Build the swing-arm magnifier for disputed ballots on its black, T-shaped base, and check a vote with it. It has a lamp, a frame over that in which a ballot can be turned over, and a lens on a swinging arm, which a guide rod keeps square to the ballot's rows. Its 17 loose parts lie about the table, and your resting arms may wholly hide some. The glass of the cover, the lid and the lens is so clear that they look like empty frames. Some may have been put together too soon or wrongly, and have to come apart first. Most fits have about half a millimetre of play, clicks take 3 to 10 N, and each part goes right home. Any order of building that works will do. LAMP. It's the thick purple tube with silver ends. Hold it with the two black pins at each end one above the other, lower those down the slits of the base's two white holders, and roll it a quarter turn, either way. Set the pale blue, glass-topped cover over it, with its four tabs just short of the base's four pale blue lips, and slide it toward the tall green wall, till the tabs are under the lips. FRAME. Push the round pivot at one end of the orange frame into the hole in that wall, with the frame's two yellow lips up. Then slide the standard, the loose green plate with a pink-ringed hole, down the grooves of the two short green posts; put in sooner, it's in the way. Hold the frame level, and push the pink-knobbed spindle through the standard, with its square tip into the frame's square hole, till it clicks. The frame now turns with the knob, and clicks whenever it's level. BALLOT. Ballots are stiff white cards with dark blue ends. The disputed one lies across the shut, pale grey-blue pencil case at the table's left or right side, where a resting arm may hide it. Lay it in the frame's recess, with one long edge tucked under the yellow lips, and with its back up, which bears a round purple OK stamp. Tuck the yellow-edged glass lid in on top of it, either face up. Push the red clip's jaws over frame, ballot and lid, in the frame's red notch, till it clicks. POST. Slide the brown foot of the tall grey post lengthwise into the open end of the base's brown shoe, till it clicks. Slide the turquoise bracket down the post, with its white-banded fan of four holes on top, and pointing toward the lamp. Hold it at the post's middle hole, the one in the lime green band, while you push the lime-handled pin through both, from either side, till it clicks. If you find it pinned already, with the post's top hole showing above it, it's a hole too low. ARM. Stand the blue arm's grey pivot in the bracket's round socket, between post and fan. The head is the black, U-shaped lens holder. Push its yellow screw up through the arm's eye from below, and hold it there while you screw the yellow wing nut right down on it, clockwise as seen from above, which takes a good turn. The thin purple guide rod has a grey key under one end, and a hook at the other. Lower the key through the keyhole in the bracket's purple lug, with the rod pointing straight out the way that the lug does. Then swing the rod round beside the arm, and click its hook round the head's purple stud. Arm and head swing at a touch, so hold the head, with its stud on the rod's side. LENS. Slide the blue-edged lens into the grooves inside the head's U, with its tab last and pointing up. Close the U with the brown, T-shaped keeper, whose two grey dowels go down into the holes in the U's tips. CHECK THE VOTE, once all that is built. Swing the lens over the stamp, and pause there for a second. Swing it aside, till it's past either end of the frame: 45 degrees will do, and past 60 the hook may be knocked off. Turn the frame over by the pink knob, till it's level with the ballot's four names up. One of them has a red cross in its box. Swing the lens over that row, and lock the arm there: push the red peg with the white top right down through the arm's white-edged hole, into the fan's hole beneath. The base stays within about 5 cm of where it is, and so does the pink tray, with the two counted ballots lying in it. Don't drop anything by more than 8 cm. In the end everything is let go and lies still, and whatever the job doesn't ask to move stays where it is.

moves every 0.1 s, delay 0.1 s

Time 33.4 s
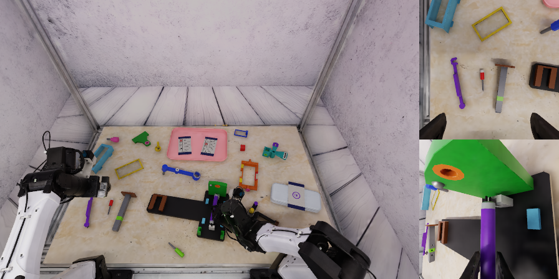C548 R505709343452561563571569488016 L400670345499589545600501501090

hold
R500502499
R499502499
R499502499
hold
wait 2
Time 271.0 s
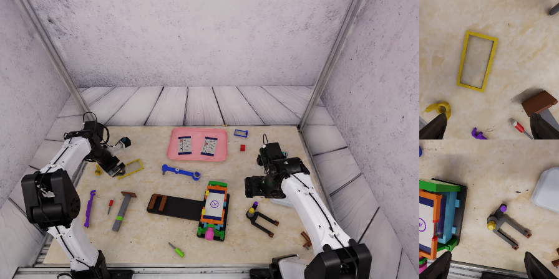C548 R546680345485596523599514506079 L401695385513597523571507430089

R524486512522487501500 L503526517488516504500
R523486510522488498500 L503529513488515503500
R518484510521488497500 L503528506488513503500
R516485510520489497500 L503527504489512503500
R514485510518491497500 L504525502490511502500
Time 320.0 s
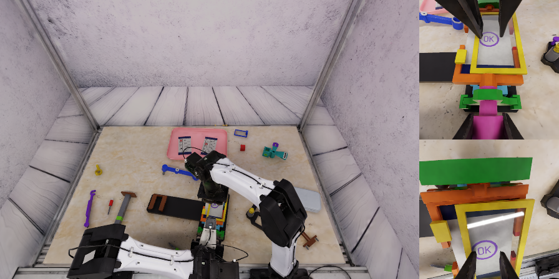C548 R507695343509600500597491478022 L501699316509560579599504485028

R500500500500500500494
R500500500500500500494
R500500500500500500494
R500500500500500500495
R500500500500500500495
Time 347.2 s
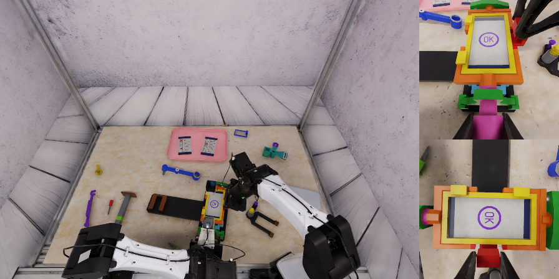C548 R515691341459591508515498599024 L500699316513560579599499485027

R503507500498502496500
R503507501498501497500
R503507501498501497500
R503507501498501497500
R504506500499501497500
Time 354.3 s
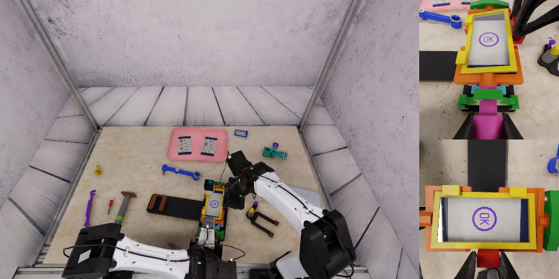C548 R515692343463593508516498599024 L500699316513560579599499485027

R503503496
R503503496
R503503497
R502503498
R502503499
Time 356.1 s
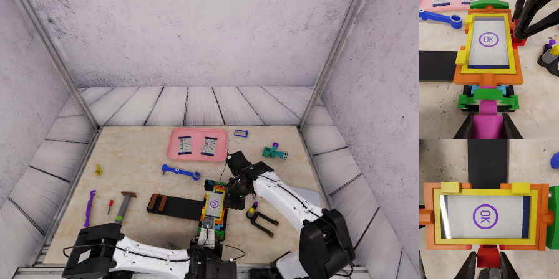C548 R516693342465593507517500599024 L500699316513560579599499485027

R499502498
R499502498
R499502498
R499502498
R499502498
R499502498
R500502499
hold
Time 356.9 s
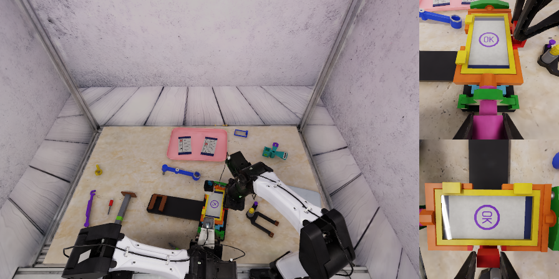C548 R515693341465594506517500599024 L500699316513560579599499485027

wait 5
R499499500
R498499500
R497499501
R495499501
R495499501
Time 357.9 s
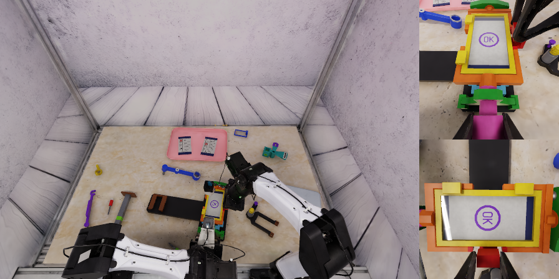C548 R515693341465593506517500599024 L500699316513560579599499485027

R494498502
R496498503
R497498503
R497498504
R497498504
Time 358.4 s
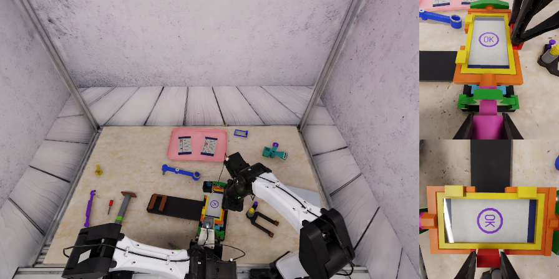C548 R514693341465593506517500599024 L500699316513560579599499485027

R497498504
R497498504
R497497503
R498497503
R499498502
hold
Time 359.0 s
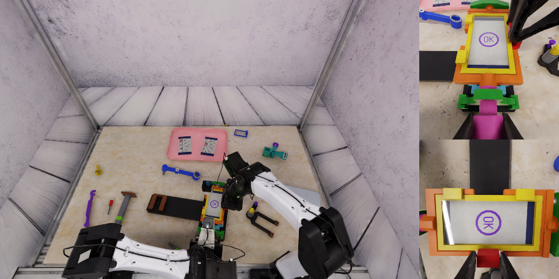C548 R514693342465594506517500599024 L500699316513560579599499485027

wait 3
R492495503502498505500
R486493505504497508500
R485492505504497509500
R481490506505496510500
R478488507505496512500
R477487507506495512500
R473485508506495514500
R470482509507494516500
R470481510507494516500
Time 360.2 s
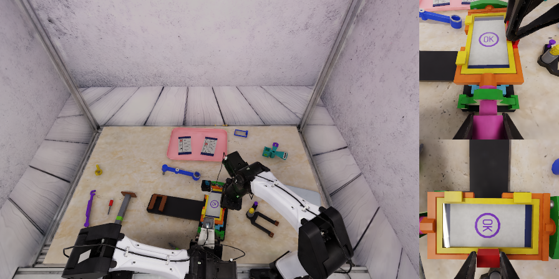C548 R513693342464593506516499599024 L500699316513560579599499485028

R472481511507495516500
R474481511507495515500
R474481511507495515500
R474481511507495515500
R474481511507495515500
R474481511507495515500
R474481511507495515500
R474481510507495515500
R474481511507495515500
R485489506504497509500
R493495503502499505500
R499500500501500501500
R500501499500500500500
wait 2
R500500500500500500517
R500500500500500500517
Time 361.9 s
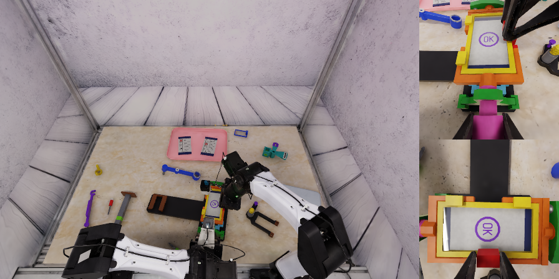C548 R512693342463592507515499599026 L500699316513560579599499485028

R501501499500500499511
R506505495497500497500
R508506493497501496500
R508506493497501496500
R513500492496501496500
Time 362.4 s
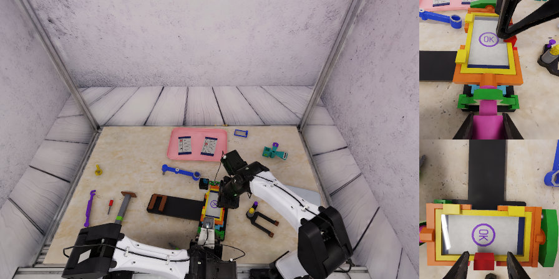C548 R510691344460591509515497599039 L500699316513560579599499485028

R518494492495502496500
R516486495498501497500
R512478500
R507480501
R506487501
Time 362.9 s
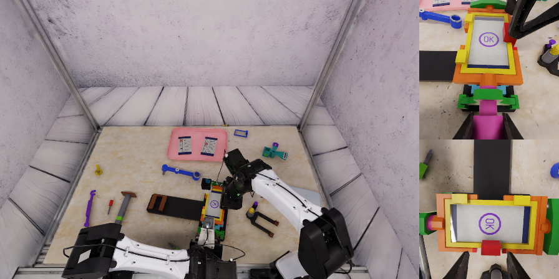C548 R512689342462593505515501599039 L500699316513560579599499485028

R507495499
R506497500
R506497501
R505496502
R504496502
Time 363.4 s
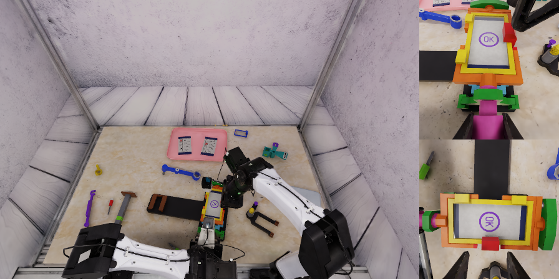C548 R513687342462593505515501599039 L500699316513560579599499485028

R502497501
R501498502
R501499502
hold
hold
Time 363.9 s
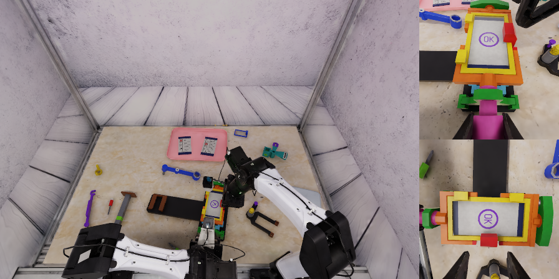C548 R514686342463593506515499599039 L500699316513560579599499485028

hold
hold
L500500500500500500517
L500500500500500500517
L500499501501500500511
L500498501
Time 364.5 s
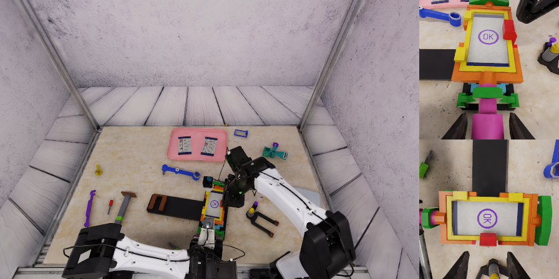C548 R514686342463593506515499599039 L501699315513561578599499485044

L500498501
L500498502
R508493498500502500500 L497492496
R515486496498505500500 L495486490501499499500
R524484502500513501500 L494482486
R529486507502519503500 L496478484502499497500
R532492506502523503500 L493471485500498497500
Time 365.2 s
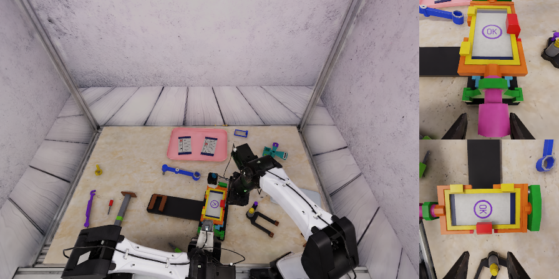C548 R519682343463592510523498597039 L499699313511562578599502485044

R534498503501525503500 L487466487498497498500
R529502500500522502500 L479460499494495500500
R525503501500520502500 L472457508491494501500
R521503503501518502500 L467459515488494503500
R520504503501518503500 L463462519487495503500
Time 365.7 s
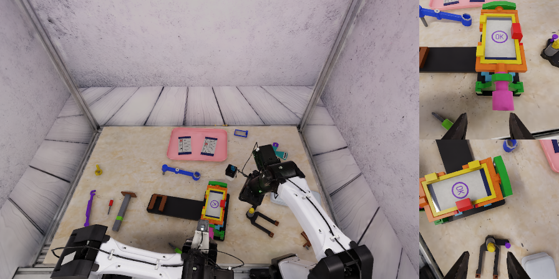C548 R532679344465590524548496587039 L494690310508565575599503487044

R520504503501518503500 L462466518487496504500
R520503504501517503500 L462468515487498503500
R521503504501517503500 L462474516487499502500
R521503504502517503500 L462478517487500501500
R520503504502517503500 L462482518488501500500
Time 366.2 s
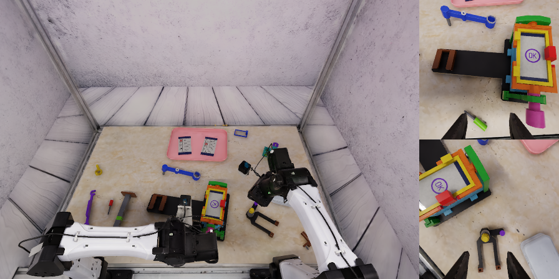C548 R541678345468589533566496575039 L480679319500575566600505495044

R520502504502517503500 L461487518489502499500
R521502505502517504500 L462489519490504497500
R521503505502517504500 L467490518491504495500
R521503504502516503500 L469490517494506493500
R519502504503516503500 L472491517496508492500
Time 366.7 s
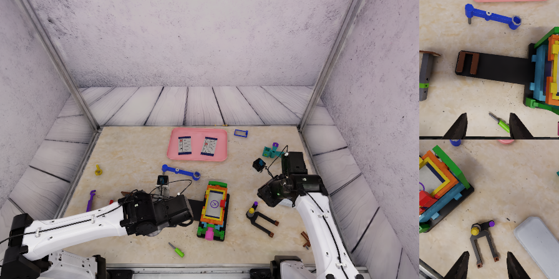C548 R550677346473587541581497559039 L462675329498583556600504499044

R520501504503516503500 L471492517498508491500
R521501504503516503500 L472492520501509490500
R522501504503516503500 L474494521505511489500
R522502504503516503500 L475496521507512489500
R520501503503515503500 L479499524510512490500
